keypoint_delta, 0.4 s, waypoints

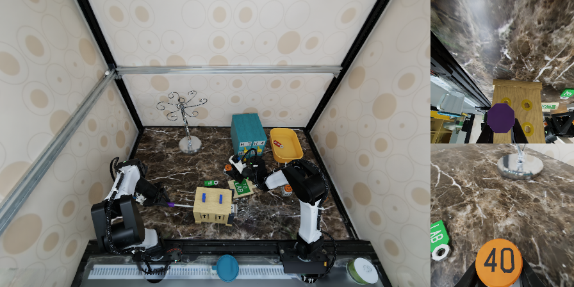R 81 837 519, -79 41 45, 50 2 86, 38. L -209 763 305, 53 84 -14, 10 10 99, 17. Camera 883, 0 76 65, 100 -1 0

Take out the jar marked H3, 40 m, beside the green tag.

R499496501501498505494497496 L500500500498499483501502517
